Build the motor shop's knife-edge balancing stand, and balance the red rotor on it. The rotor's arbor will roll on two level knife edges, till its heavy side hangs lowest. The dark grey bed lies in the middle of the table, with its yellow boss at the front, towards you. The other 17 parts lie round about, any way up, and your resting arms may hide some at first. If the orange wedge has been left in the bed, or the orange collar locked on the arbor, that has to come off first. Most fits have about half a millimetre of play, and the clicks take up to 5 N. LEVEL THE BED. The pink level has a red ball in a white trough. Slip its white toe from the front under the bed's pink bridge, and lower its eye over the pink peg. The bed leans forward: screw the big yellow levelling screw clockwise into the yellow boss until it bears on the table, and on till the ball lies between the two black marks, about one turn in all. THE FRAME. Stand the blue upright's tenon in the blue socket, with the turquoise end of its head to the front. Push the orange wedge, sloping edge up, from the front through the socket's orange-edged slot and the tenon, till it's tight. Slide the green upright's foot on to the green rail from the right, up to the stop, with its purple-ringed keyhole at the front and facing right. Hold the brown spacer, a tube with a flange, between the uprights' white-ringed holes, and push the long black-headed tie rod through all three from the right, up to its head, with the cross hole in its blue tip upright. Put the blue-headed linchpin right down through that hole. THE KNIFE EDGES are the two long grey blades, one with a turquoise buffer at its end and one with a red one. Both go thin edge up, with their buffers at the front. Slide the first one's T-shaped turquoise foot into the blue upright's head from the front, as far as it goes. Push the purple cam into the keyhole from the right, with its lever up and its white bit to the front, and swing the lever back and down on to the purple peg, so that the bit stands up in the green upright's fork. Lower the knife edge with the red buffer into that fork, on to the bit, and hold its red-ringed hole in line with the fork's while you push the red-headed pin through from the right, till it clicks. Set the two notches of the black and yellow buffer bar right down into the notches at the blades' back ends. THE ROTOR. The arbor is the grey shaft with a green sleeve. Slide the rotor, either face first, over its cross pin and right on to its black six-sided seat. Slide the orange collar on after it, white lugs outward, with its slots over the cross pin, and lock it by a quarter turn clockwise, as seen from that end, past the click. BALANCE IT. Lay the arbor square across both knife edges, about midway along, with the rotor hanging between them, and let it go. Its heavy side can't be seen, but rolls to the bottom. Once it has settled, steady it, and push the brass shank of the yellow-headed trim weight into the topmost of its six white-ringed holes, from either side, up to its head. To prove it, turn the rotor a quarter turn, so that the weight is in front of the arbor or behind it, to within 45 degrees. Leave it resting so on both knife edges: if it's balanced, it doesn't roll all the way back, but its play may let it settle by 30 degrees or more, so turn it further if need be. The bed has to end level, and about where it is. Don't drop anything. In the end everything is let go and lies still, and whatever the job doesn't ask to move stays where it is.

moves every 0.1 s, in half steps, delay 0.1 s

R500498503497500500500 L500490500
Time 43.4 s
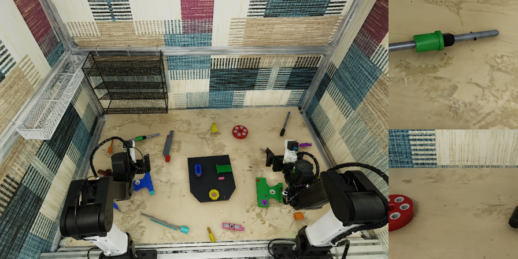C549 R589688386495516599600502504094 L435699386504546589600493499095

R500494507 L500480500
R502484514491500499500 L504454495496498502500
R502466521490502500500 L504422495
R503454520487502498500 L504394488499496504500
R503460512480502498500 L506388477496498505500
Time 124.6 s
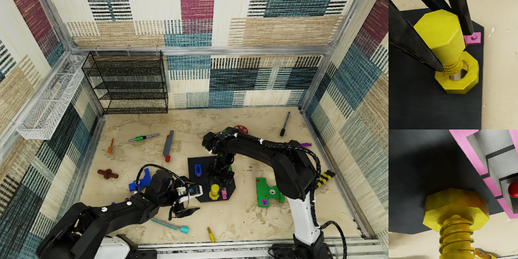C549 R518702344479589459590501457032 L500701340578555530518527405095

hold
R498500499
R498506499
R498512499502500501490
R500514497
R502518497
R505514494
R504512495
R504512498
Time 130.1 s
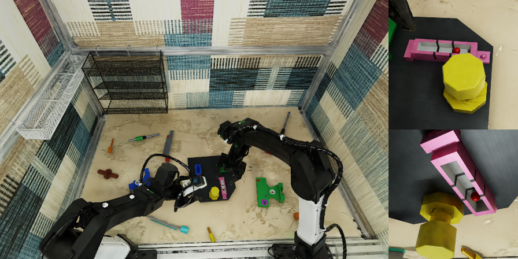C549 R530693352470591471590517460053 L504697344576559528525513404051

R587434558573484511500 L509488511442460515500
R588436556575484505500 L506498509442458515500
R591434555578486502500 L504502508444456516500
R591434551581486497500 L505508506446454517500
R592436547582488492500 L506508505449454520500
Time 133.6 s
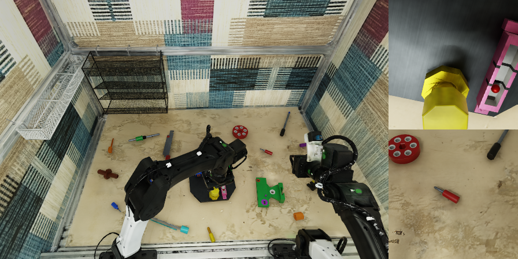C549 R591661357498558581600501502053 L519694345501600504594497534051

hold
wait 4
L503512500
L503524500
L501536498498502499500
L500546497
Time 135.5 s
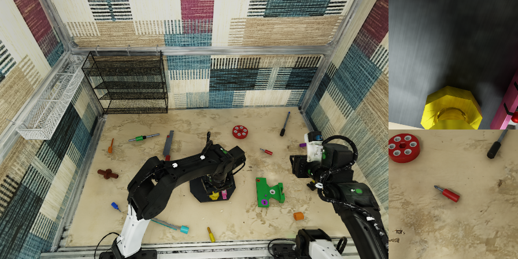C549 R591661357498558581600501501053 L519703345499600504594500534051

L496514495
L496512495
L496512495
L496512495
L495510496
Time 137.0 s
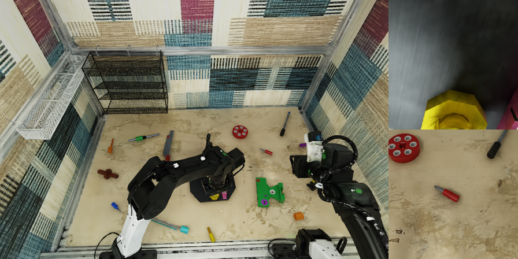C549 R591661357498558581600501501053 L518705345499600503595500532032

L500500500500500500487
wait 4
L502500501500514500490
L500500500500528500490
L500500500500554503490
L500500500500574503490
L500500500502590504490
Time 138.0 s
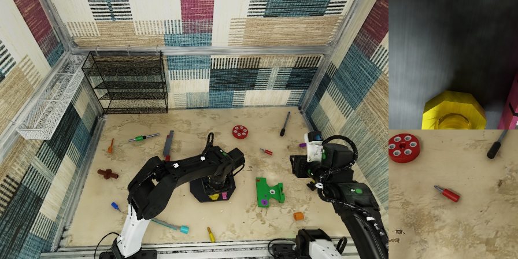C549 R591661357498558581600501501053 L518706345499600503598500518032

L500500500502596504490
L500500500501600506490
L500500500501602506490
L499500502502604504490
L500500503502604504490
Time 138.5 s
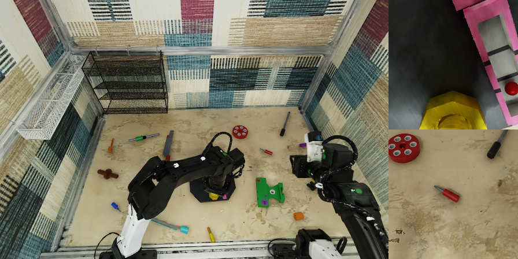C549 R591661357498558581600501501053 L518706345498600503592503462032

L500500500500604503490
L502500501500604503490
L503502500500604503490
L503502500500604503490
L504502498500604503490
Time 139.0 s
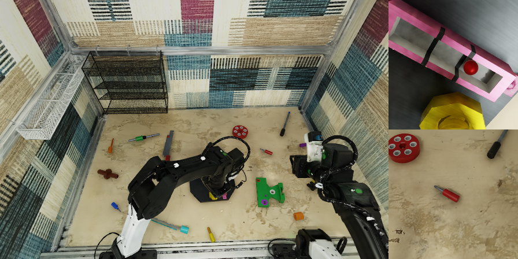C549 R591661357498558581600501501053 L518706345498600504553504415032

L503502500500604503490
L503502500500606503490
L503502500500606503490
L504502498500606503490
L502502497500606503490
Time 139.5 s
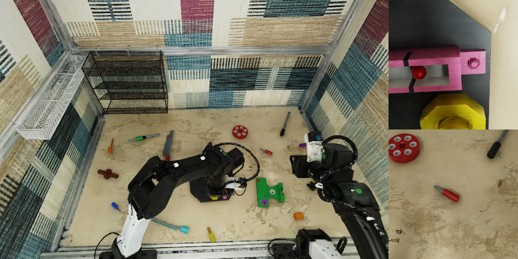C549 R591661357498558581600501501053 L518706346498600504495504400032

L502502497500608503490
L502502497499608504490
L504502495499608504490
L502502494499608504490
L502502494499608504490
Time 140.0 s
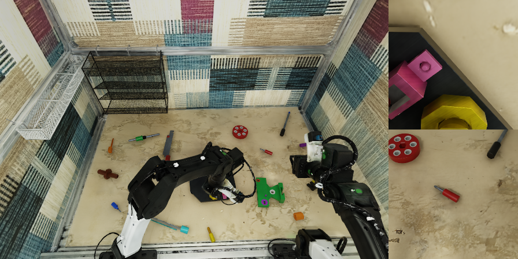C549 R591661357498558581600501501053 L519706346499600505438503422032

L502502494499608504490
L502502494498594503490
L502502494499580502490
L502502494499552502490
L502502494497532500490
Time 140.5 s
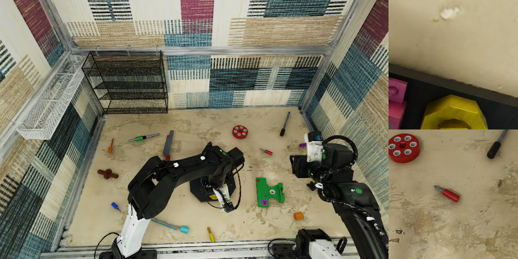C549 R591661357498558581600501501053 L519706346500600505406501465032

L502502494498518499490
L502502494498512499490
L502502494498508499490
L502502494498506499490
L502502494
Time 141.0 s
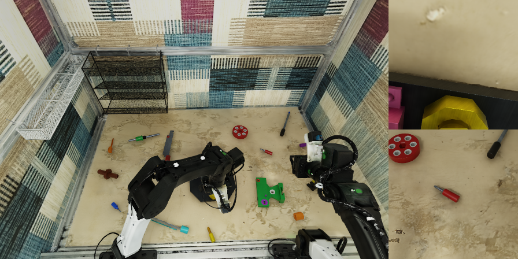C549 R591661357498558581600501501053 L519706346500600505403501474032

L500502493
L500502493
L500502493
L499502492
L497502493
L497502493
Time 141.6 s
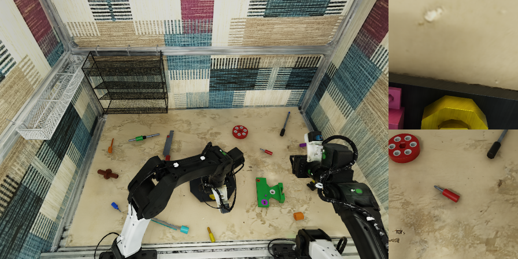C549 R591661357498558581600501501053 L519706346500600505403501475032

L499502494
L499502494497500500514
L499502494497500500510
L499502494497500500508
L503496500
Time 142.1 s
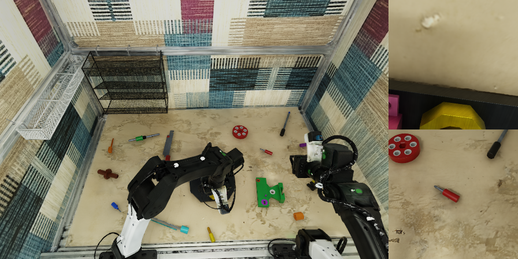C549 R591661357498558581600501501053 L519707345500600503403501476043

L502494504
L502494504
L501496506
L502496504
L502496504
L501494506
L502496504
L502496504
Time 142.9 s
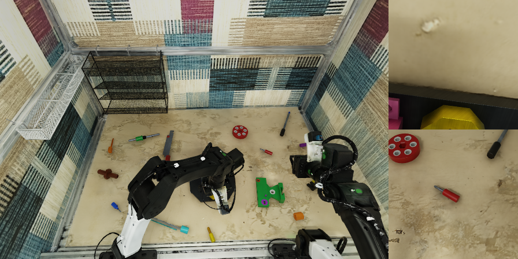C549 R591661357498558581600501501053 L519706345500600503403501477042

hold
hold
hold
hold
L499502502500480500500
L499502502500460500500
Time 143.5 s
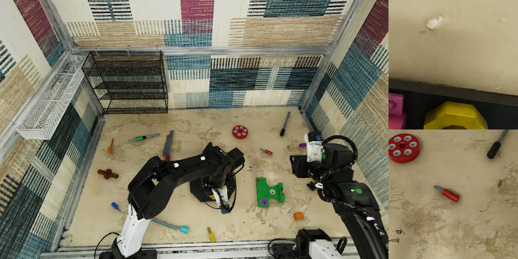C549 R591661357498558581600501501053 L520706345500600503403501475042

L499500502500424497500
L499500502501394496500
L499498502501374496500
L499498502499364494500
L500498500499360494500
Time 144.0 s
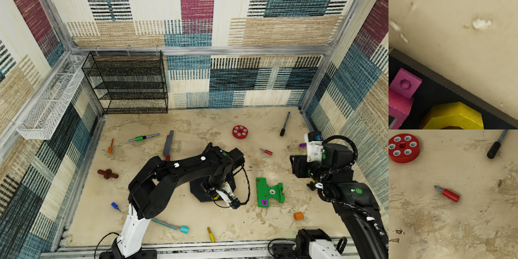C549 R591661357498558581600501501053 L519706345500600504428502431042

L502498501500358493500
L502498501500356493500
L503498502500354493500
L503498502500354493500
L503498502500354493500
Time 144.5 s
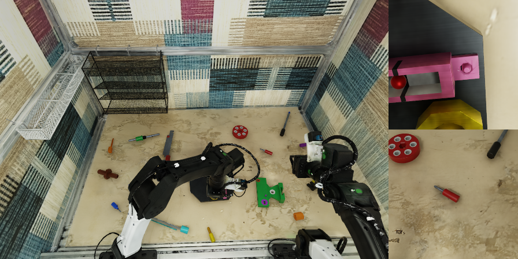C549 R591661357498558581600501501053 L519706345499600503504503400042

L503498502500354493500
L503498502500354493500
L503498502500354493500
L503498502500354493500
L505498504500354493500
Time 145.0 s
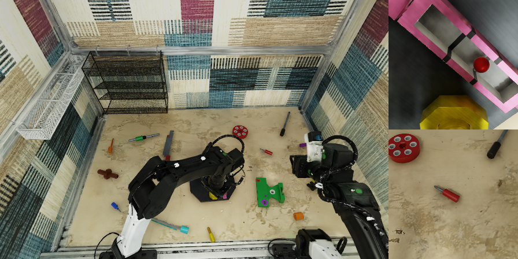C549 R591661357498558581600501501053 L518706345498600503579503439042

L505498504501354491500
L505498504500374493500
L505498504500394493500
L503498502501430496500
L505500504501458496500
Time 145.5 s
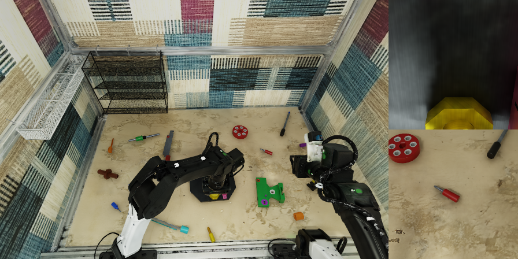C549 R591661357498558581600501501053 L518706345498600502599502511042

L505498504501478496500
L506498505502490497500
L506500505502494497500
L506498505
L505498504
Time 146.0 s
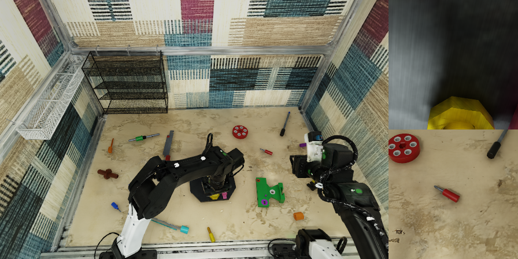C549 R591661357498558581600501501053 L518706345498600502597501524042

hold
L502500501501502498476
L502500501501502498476
L500500500500502500487
L498500499500502500487
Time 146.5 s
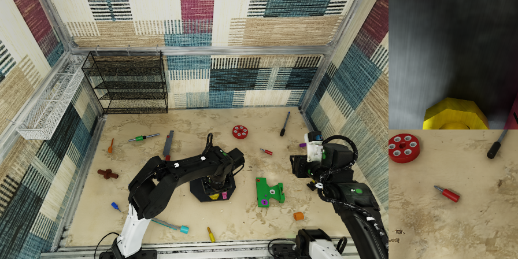C549 R591661357498558581600501501053 L518706345499600503597500525032

L498500499500502500487
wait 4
L498500499500514500490
L498500499499528502490
L498500499500554503490
L498500499500574503490
L498500499500588503490
L498500499500596503490
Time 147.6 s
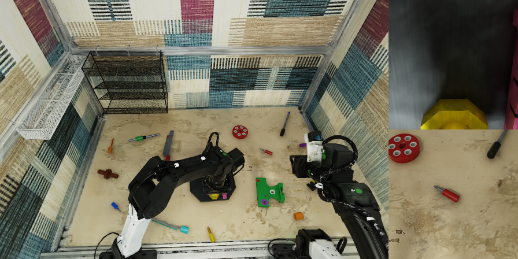C549 R591661357498558581600501501053 L518706345499600503600501501032

L498500499500600503490
L498500499500602503490
L500500500500602503490
L500500500502602504490
L500500500500602503490
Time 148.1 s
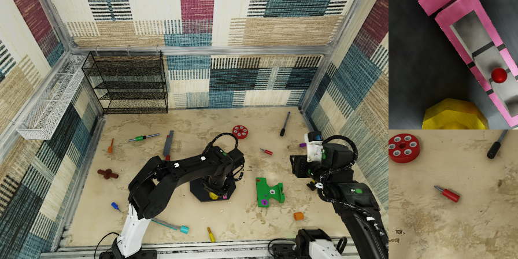C549 R591661357498558581600501501053 L518706345498600503584503445032

L500500500500604503490
L500500500500604503490
L501500498500604503490
L501500498500604503490
L501500498500604503490
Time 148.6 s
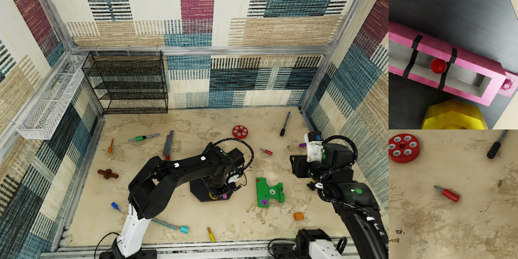C549 R591661357498558581600501501053 L518706346498600504538504408032

L500500497499604504490
L500500497499604504490
L500500497499604504490
L501500496499604504490
L501500496499604504490
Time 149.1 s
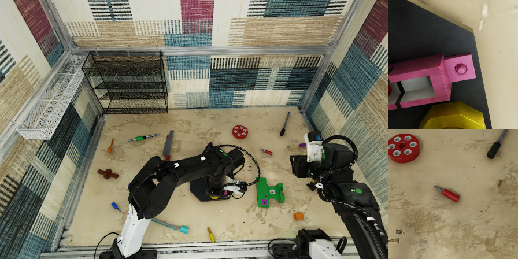C549 R591661357498558581600501501053 L519706346499600504479504402032

L501500496499606504490
L499500494499608504490
L499500494499612504490
L499500494499600504490
L499500494501586506490
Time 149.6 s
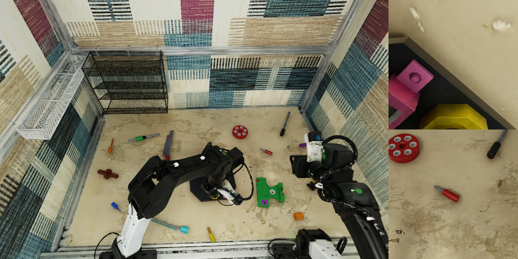C549 R591661357498558581600501501053 L519706346500600504430502429032

L499500494500560503490
L499500494500542503490
L499500494500528503490
L497500493500520503490
L497500493500514503490
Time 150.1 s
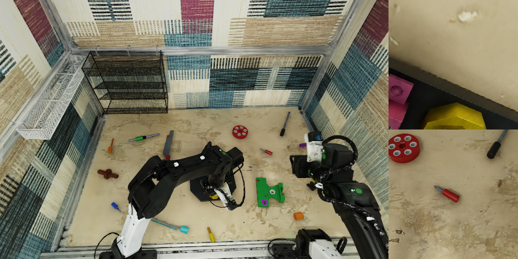C549 R591661357498558581600501501053 L519706346500600503414502449032

L497500493500510503490
L497500493500508503490
L499500494
L499500494
L501500496
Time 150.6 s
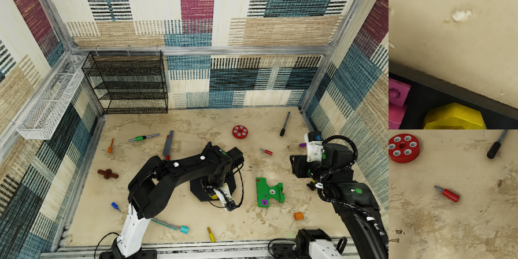C549 R591661357498558581600501501053 L519706346500600503412502453032

L501500496
hold
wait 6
R488510503499496504500
R477518508499494509500
R449538513494486518500
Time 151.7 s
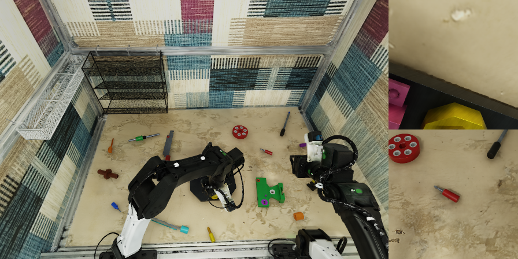C549 R591661357498558581600502501053 L519706346500600505411502454032

R421562514489478529500
R395582508483470537500
R383586502481468543500
R378582488479468546500
R376576480478468548500
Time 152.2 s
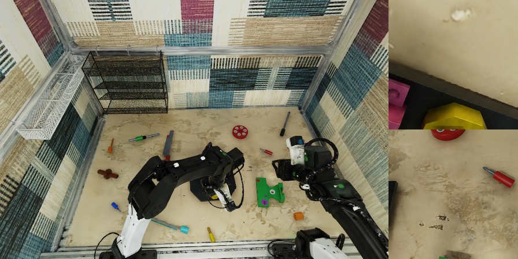C549 R576674358477564573597518515053 L519706346500600505411502454032

R381572466476468547500
R384572456474468546500
R395566447472470542500
R403560443470472538500
R422548444474476533500
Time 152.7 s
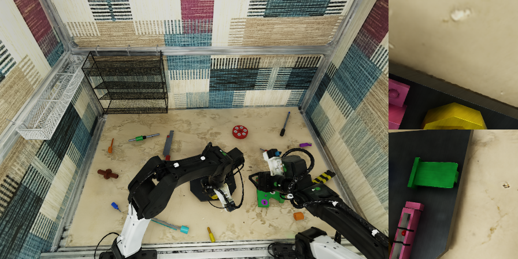C549 R556690352449566555586543527053 L519706346500600505411502454032

R435540446475480528500
R451530455481484523500
R462524460483486517500
R475518470488490513500
R482514474489492509500
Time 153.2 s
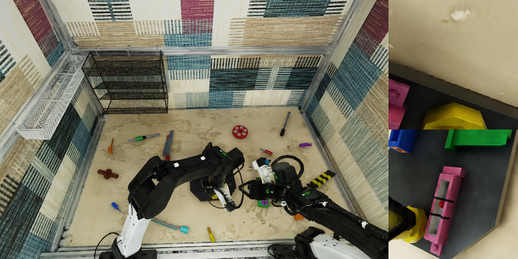C549 R546696345436564543577557529053 L519706346500600505411502454032

R488514479491492506500
R490514480492492504500
R492514480493494503500
R494514481493494503500
R494512484493494503500
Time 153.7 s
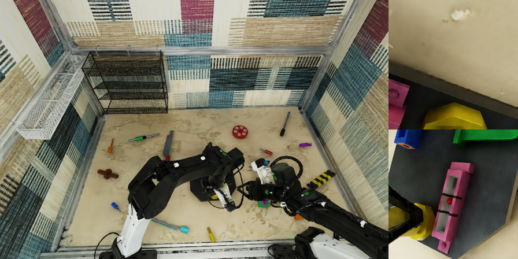C549 R545696344434563541575560528053 L519706346500600505411502454032

R497508490
R497504493
R500504497
hold
hold
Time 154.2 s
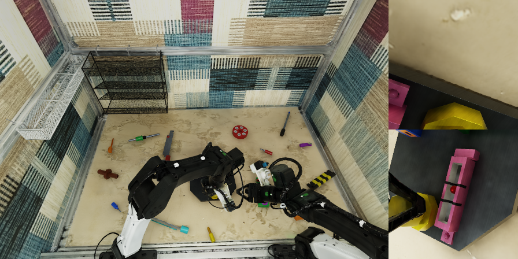C549 R544697342433564538574561529053 L519706346500600505411502454032

hold
L501500498498484499490
L501500498498470499490
L501500498498444496490
L501500498498418496490
L501500498498426496490
L501500498498442496490
L501500498498462496490
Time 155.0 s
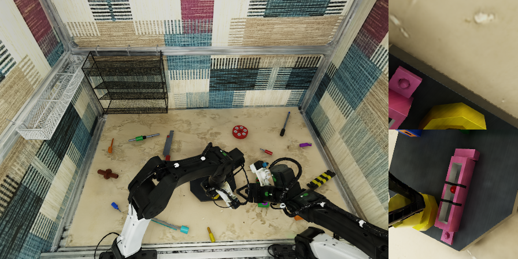C549 R544697342433564538574561529053 L519706346499600505424503436032

L501500498498472496490
L501500498497478498490
L501500498497482498490
L503500500497484498490
L503500500497488498490
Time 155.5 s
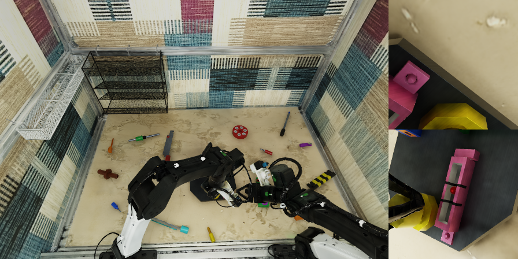C549 R544697342433564538574561529053 L519706346499600506430503428032

L503500500497492498490
hold
hold
hold
hold
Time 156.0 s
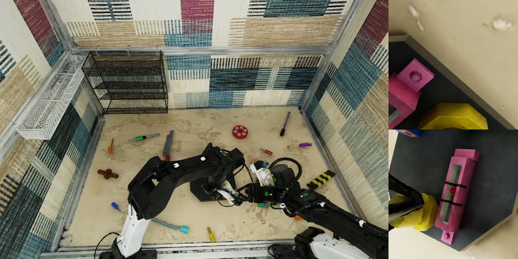C549 R544697342433564538574561529053 L519706346499600505434503425032

L503500500498502499528
L503500500498502499528
L499500504500502500519
L494498525510500503500
L491498536515498503500
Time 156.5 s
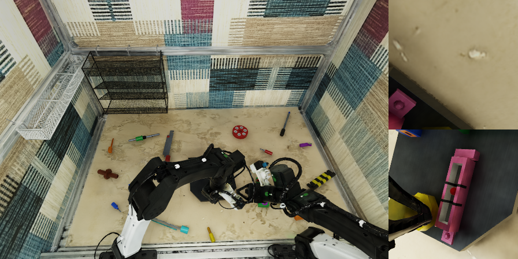C549 R544697342433564538574561529053 L521706341501600498433499426058

L493498534515498503500
L494498533515500503500
L495498528512500504500
R512494501 L496492519509500501500
R520488502 L501488513
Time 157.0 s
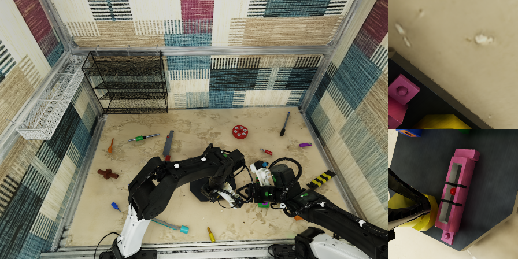C549 R544697342433564538574561529053 L519706343499600502433501426058

R537476500 L501474506
R545466496 L499460502
R540460492500494500500 L478446514500488503500
R528462488500490500500 L453436520498480506500
R513474482499488502500 L419432538499464509500
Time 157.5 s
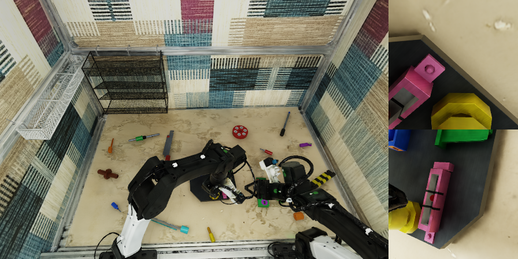C549 R553694344435564542576560526053 L520701347500600505434504425058

R504482481496490502500 L393430546499452512500
R497486483498490503500 L376442546501444513500
R495484489498492503500 L374454542502440514500
R496480495500494503500 L373470532502440514500
R496480495 L372484524499440514500
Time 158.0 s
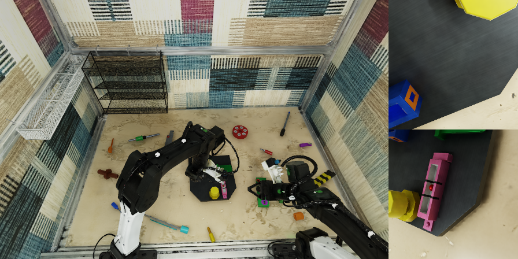C549 R554694342434565539575560528053 L500693360492600504461501408058

R495482496 L369494511498440516500
R497486498 L366498505498440516500
R498490496 L369496497498442516500
R500496497 L371494491499442514500
L378492484499444514500
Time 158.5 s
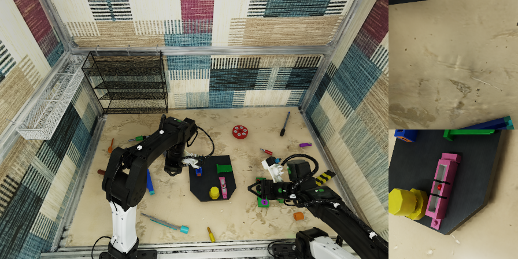C549 R554691342433564538574561529053 L474694366482598499498499400058

L386492477499446514500
L405492471499452514500
L419494469498458513500
L439494468497468510500
L455492470497476508500
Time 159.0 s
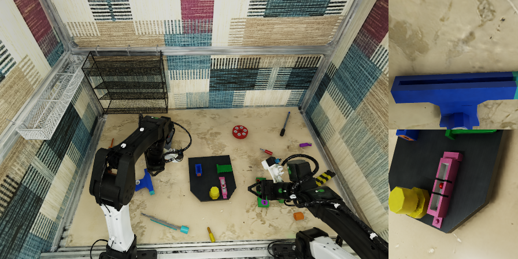C549 R554691342433564537574561529053 L454694366476597493529500404058

L471492472498484506500
L483490473498490503500
L487490473498492503500
L490492476498494503500
L492492474496496502500
